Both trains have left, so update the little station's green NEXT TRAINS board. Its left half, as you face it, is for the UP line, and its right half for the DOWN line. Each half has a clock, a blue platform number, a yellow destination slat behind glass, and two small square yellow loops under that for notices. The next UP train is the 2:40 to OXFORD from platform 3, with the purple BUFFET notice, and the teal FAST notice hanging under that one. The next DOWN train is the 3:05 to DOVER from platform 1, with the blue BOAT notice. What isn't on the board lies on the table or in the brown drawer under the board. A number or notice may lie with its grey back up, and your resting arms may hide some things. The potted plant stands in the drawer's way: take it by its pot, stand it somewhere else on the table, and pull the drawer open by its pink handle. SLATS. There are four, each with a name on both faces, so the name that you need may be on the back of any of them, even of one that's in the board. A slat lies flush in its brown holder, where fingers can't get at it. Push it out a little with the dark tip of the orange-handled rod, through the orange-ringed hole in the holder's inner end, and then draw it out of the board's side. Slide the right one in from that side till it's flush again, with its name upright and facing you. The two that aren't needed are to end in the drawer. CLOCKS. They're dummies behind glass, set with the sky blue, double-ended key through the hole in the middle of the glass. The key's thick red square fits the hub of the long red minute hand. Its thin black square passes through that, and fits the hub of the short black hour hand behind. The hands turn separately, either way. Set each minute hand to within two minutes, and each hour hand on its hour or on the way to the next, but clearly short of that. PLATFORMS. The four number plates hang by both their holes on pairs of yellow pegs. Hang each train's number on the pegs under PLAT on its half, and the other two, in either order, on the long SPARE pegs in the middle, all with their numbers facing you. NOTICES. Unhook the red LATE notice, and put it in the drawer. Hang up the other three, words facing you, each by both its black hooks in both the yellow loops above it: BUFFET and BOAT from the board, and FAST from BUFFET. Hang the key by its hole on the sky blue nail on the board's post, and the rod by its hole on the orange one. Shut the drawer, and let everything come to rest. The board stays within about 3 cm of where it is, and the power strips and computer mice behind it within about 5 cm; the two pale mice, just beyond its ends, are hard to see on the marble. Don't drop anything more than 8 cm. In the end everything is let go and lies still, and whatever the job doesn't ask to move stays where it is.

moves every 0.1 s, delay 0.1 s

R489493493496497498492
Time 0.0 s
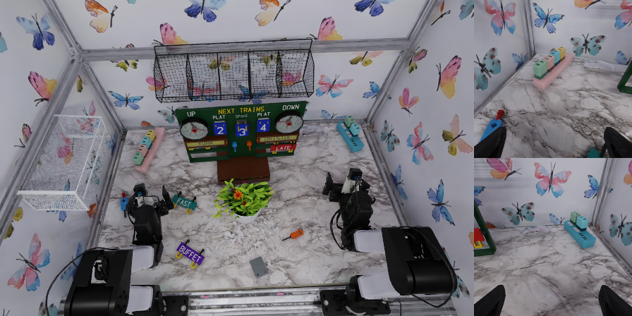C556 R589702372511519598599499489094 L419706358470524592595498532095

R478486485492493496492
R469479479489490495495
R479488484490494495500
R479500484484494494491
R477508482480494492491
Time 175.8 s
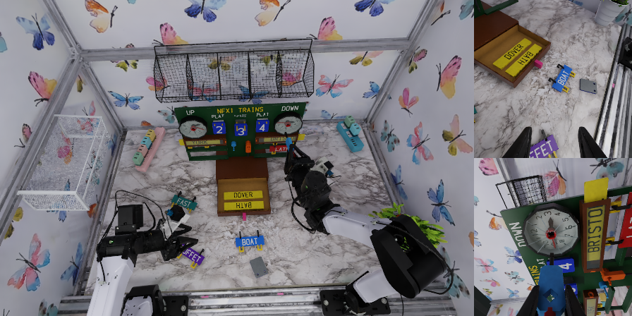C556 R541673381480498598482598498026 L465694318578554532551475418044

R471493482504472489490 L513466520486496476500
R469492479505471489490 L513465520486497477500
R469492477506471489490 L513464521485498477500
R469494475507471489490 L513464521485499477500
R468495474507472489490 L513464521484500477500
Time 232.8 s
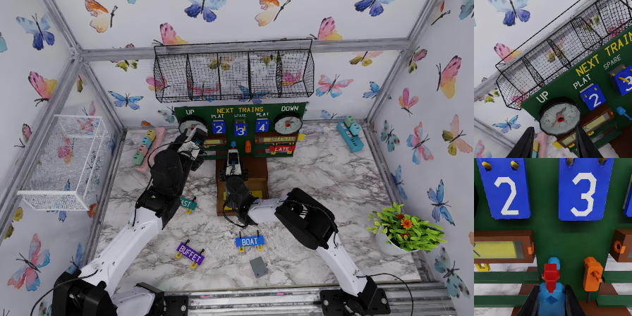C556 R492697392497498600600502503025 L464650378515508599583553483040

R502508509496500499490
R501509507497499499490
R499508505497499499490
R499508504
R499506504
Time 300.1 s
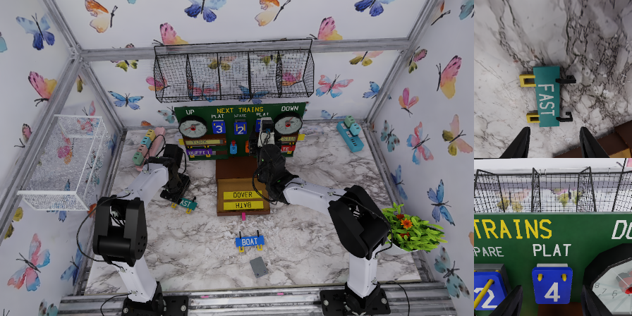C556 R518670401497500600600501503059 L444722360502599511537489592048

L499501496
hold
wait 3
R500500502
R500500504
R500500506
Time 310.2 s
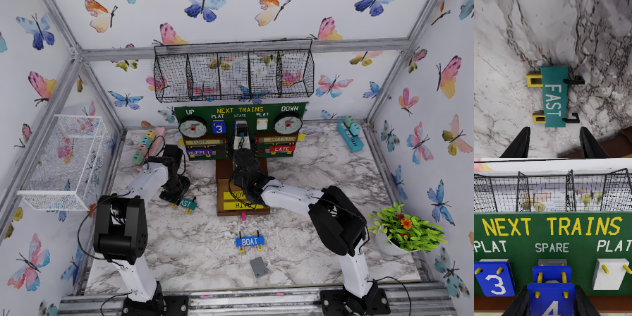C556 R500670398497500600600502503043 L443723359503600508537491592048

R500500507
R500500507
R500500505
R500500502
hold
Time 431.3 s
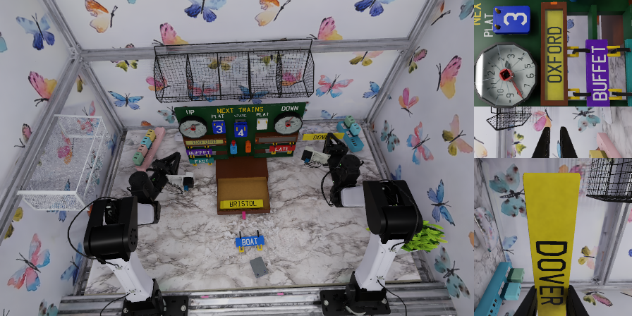C556 R581693407496499600501400499029 L445692388545500590500600500009

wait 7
R496501500
R493501501500501499490
R490501501
R489501501
R489499500500501498490
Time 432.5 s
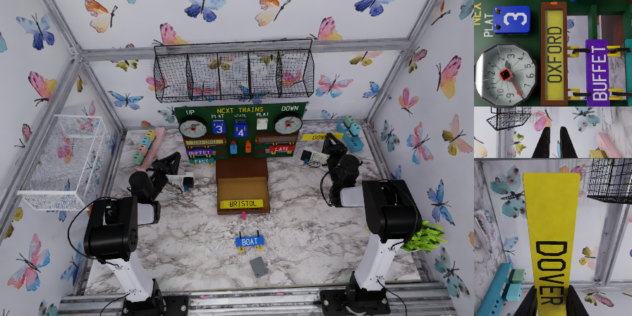C556 R580693407496499600502400500029 L445692388545500590500600500009

R493498500
R496498500
R498498500
R497498500
R497498500
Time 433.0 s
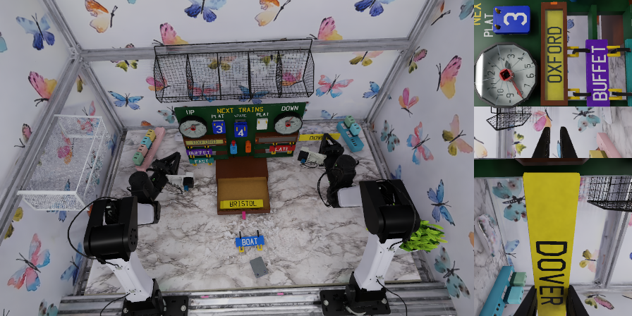C556 R578694407495500600502400500029 L445692388545500590500600500009

R496498500
R497498500
R498498501
R498498501
R498498500
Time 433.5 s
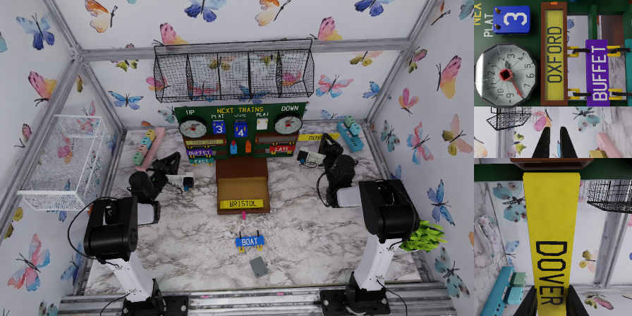C556 R577693407496499600502400500029 L445692388545500590500600500009

hold
hold
hold
hold
hold
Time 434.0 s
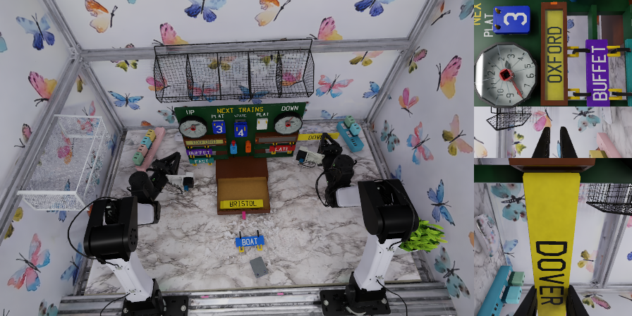C556 R577693407497499600500400499029 L445692388545500590500600500009

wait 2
R497500500
R495500500
R493500500
R493499500
R493499500
R492499500
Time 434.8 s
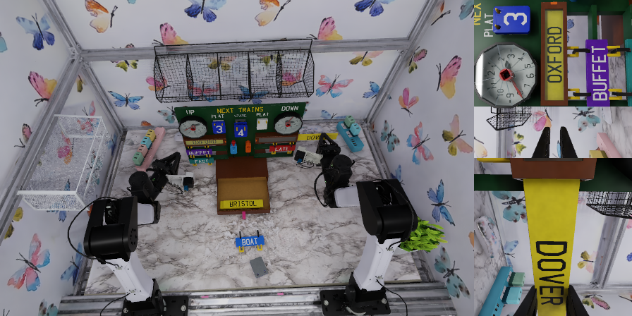C556 R575693407497499600500400499029 L445692388545500590500600500009

R492499500
R496499500
hold
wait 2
R492500500
R484500500
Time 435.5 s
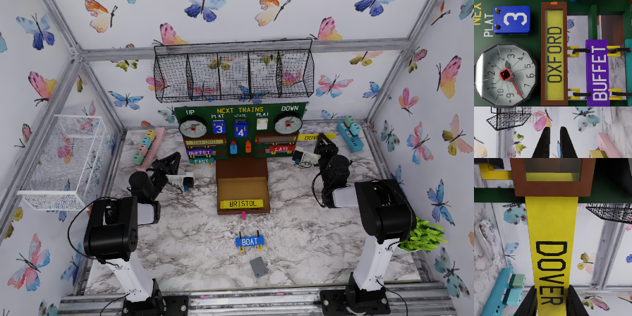C556 R573693407497499600500400499029 L445692388545500590500600500009

R478499500
R476500501
R477500501
R478501501
R483501501
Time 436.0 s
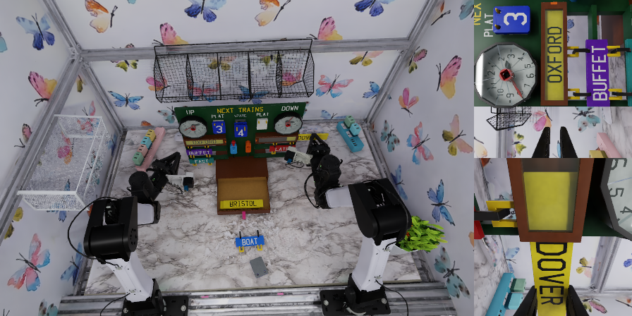C556 R566693407498500600499400500029 L445692388545500590500600500009

R485501501
R487501501
R486501501
R486501501
R485501501
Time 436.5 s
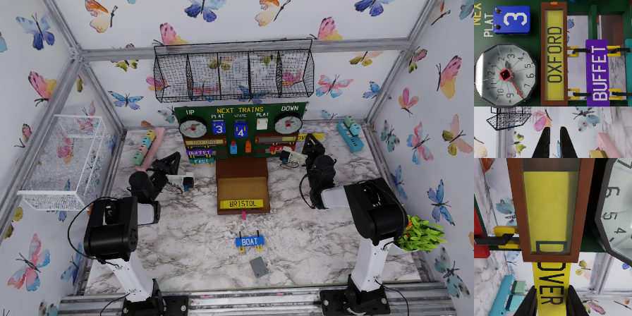C556 R562693406499500600499400500029 L445692388545500590500600500009

R483501501
R480501501501497501490
R479501501501496501490
R479501501501495501490
R479501501501494501490
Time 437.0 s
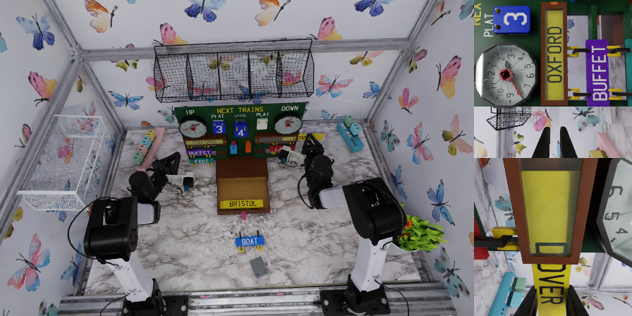C556 R562693406503500600499400500029 L445692388545500590500600500009

R479501501501494501490
R479501501501494501490
R479501501501493501490
R480501501500493501490
R487501500500495501490
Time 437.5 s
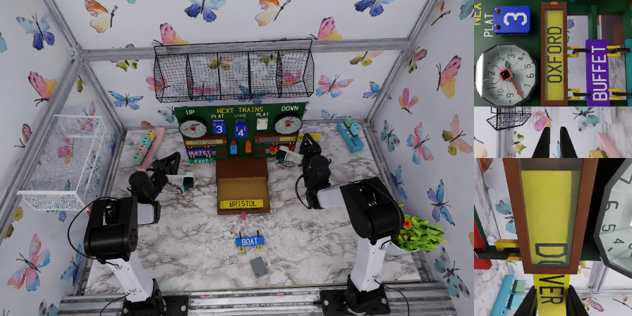C556 R559693407501499600499400499029 L445692388545500590500600500009

R497501500
R498501500
hold
hold
hold
hold
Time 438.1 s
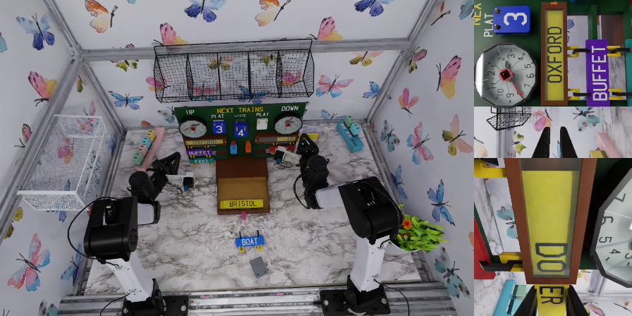C556 R557693407499499600500400499029 L445692388545500590500600500009

hold
hold
hold
hold
hold
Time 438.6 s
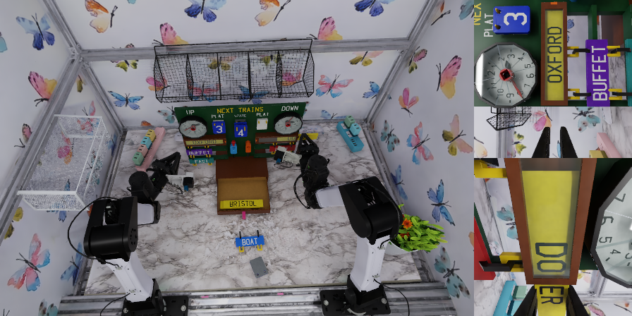C556 R557693407498499600500400499029 L445692388545500590500600500009

R499500499500499500515
R499500499500499500515
R501500499500501500512
R511500500500506500500
R515500501500507500500
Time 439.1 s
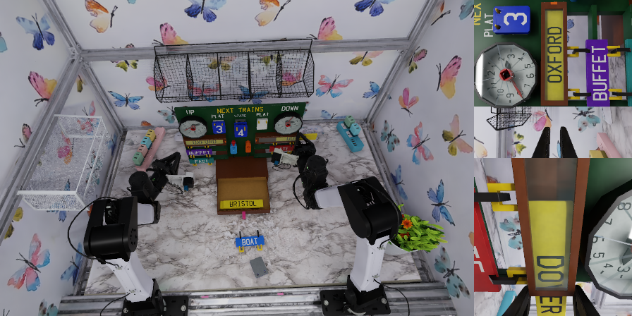C556 R553693406491499600501400499043 L445692388545500590500600500009

R515500501500507500500
R513500490500506500500
R511500479500504500500
R518499474500496499477
R524492474502489500477
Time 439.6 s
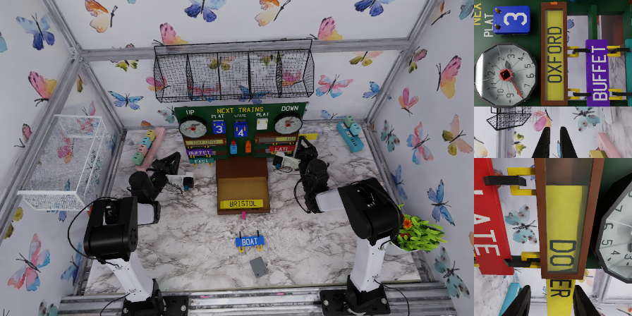C556 R556697402494502600500400502038 L445692388545500590500600500009

R530482484505481501479
R529479491506475501491
R521482502505470501492
R514486507503466501500
R503487519503466500500
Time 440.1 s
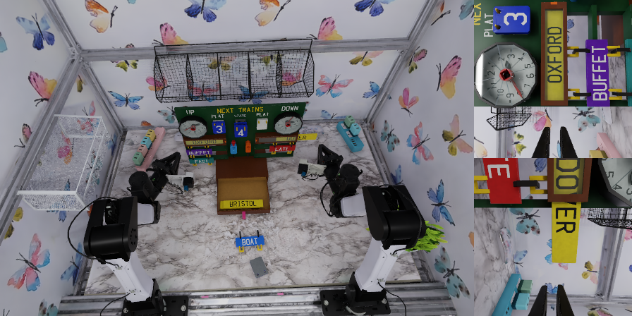C556 R574695399479501598501400501010 L445692388545500590500600500009

R498495529501468500500
R481507522497475500500
R468512511494482500500
R462511501494489501500
R462508501496493501500
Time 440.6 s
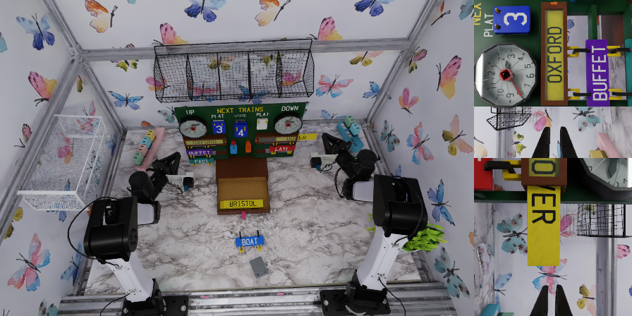C556 R574691407454497589501400497009 L445692388545500590500600500009

R468505502497496501500
R471505502497498500500
R464505501497497500500
R460505500497496500500
R457505498497493500500
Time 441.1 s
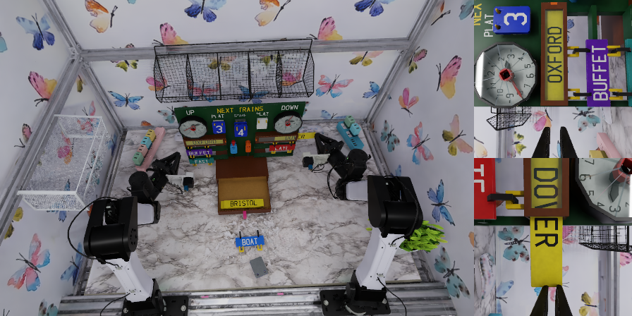C556 R569692408456497590501400497009 L445692388545500590500600500009

R454505496497491500500
R452505494497489500500
R450505493497487500500
R451504493497487500500
R458504494498488500500
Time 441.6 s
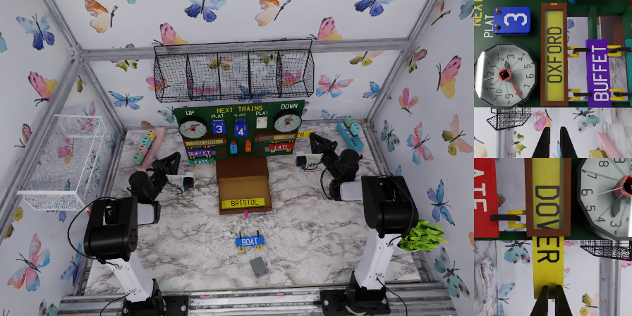C556 R562692408456498590502400498009 L445692388545500590500600500009

R481504499498495500500
R494503502
R496503503
R498503503
R498503503
R498503503
R498503503
R498503503
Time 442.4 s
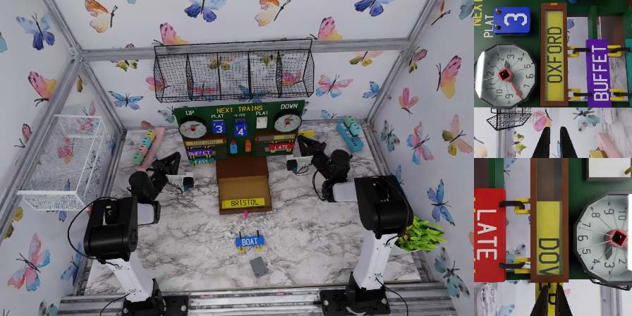C556 R553692406449498586502400498009 L445692388545500590500600500009

R498503503
R499503502
R500503501
hold
hold
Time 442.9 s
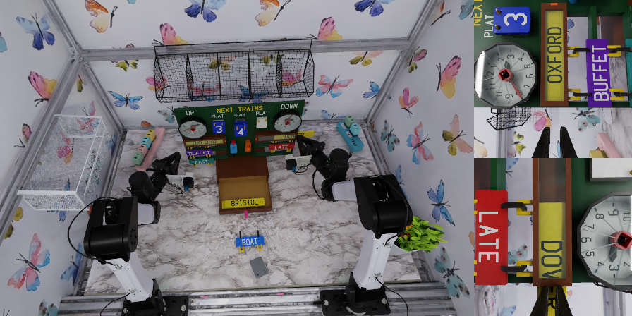C556 R553693406449499586502400500009 L445692388545500590500600500009

hold
R505500489
R509500480
R509500479
R507490477
R506478479506500500500
R505476478507500500500
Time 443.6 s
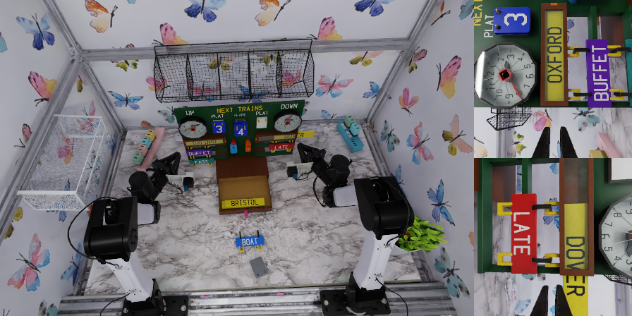C556 R554699401450505586501400507009 L445692388545500590500600500009

R504478480507500500500
R504481483506500500500
R504483485506500500500
R504483486506499500500
R504482486506499500500
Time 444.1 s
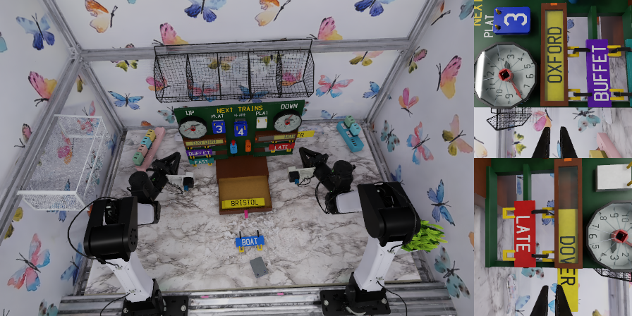C556 R555698396450504586501400506009 L445692388545500590500600500009

R504483485506500500500
R503482487506499500500
R503483490506499500500
R502483493505499500500
R502484494505499500500
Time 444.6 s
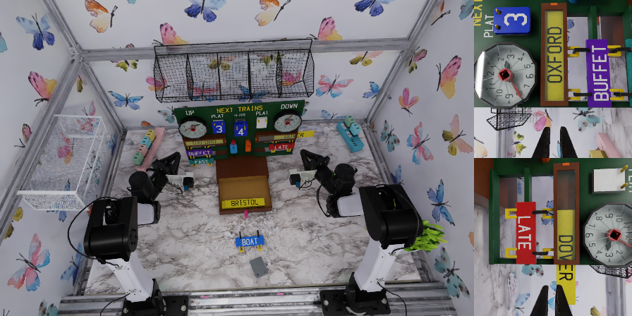C556 R556697393450504587501400505009 L445692388545500590500600500009

R502484494505499500500
R502485494505499500500
R502487495504499500500
R501491496503499500500
R500497498
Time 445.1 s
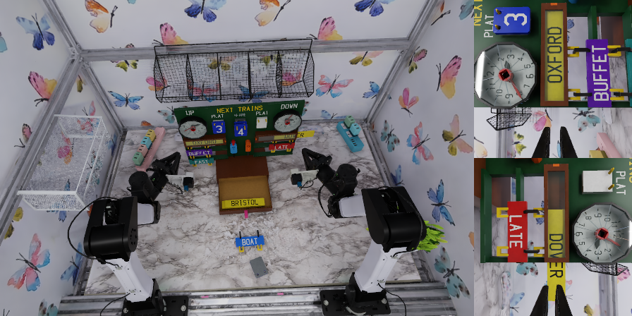C556 R556694392450500586502400501009 L445692388545500590500600500009

hold
hold
hold
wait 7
R511501510 L507504495497502504507
R523501519500499500500 L515507491494504507507
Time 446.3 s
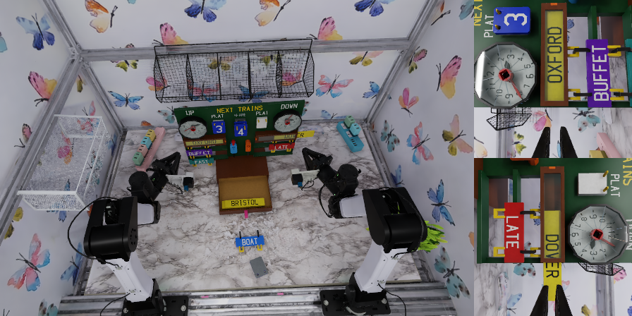C556 R556693392449499586502400500009 L445692388545500590500600499010

R532501528 L521510486491505510500
R524504525498497500500 L519510487492505509500
R519508523497495500500 L518516485490505511507
R518509524496494500500 L517522483487504512507
R523510529496494500500 L520524479486505513500
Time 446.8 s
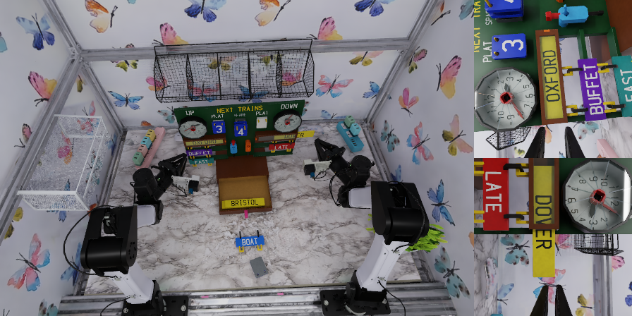C556 R568690401450496587501400497009 L452692385549510586491599493020

R519510522496496500500 L515520483489504510500
R505511520495496500500 L518524478486505513507
R491512520495496500500 L522528473483505516507
R487511518496496500500 L518523476486504514500
R490511512496497500500 L521521473486505515507
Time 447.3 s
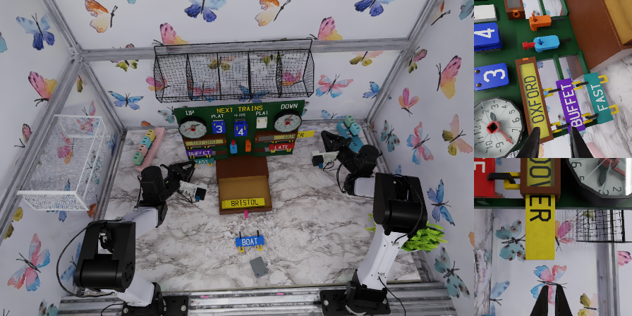C556 R575690410448497585501400497009 L461696378552529580476595482028

R494512506496498500500 L520525472484505516507
R496511505496499500500 L516522476486504514500
R496510505497499500500 L519517474487505515508
R496509505497499500500 L519517472486505516508
R496508504 L516514475488505514500
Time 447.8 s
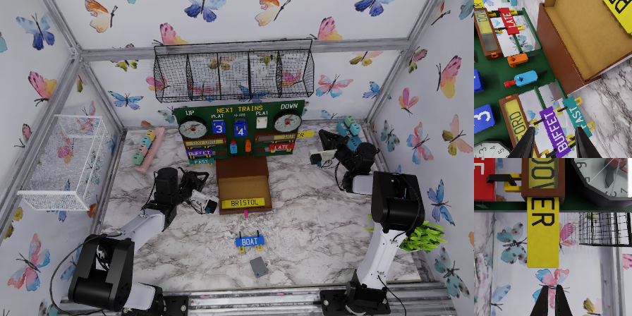C556 R574691411447498585501400499009 L471702369552549570459586470040

R496505502 L518514471487505515507
R498502501 L517516468486505516507
L515514471488504515500
L516514468488505515507
L515515467487504516507
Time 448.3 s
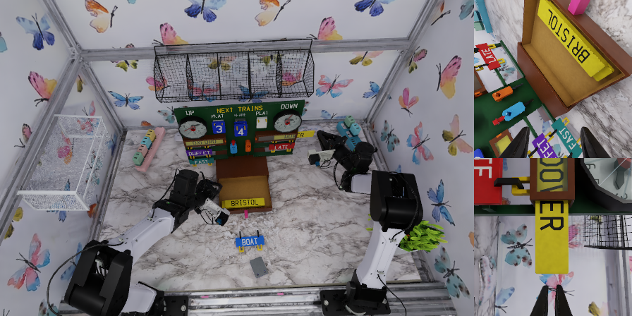C556 R573693412446500584501400501009 L481707358548567557443573462050

L514512469488504515500
L515512467487504514506
L514515464486503515506
L512518465485502515500
L513520462484502516500
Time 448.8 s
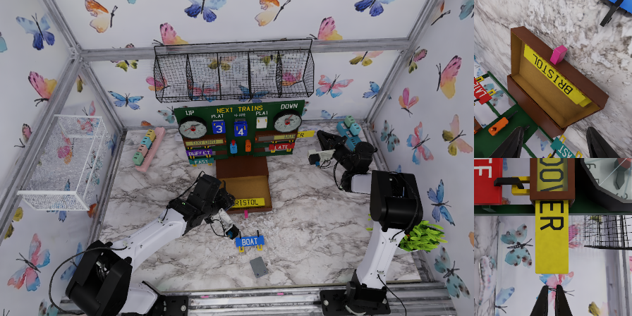C556 R573693412446500584501400501009 L491709346541580544429559461061

L512522461484502517500
L511520462485502516500
L512519460485502516500
L511518460485502517500
L510518460485502517500
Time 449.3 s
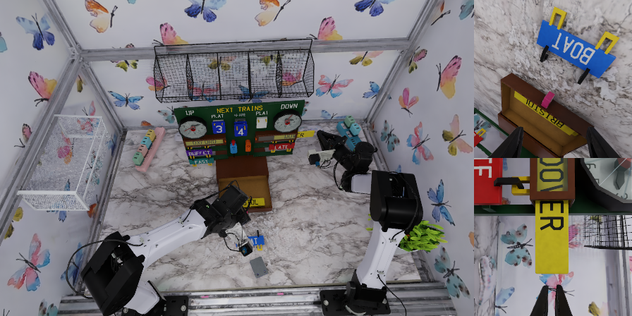C556 R573693412446500584501400501009 L501714333531591529418541460061

L510518458485502517500
L508518457485502518500
L507516458486502518500
L501513468489500515500
L497512471490499513500
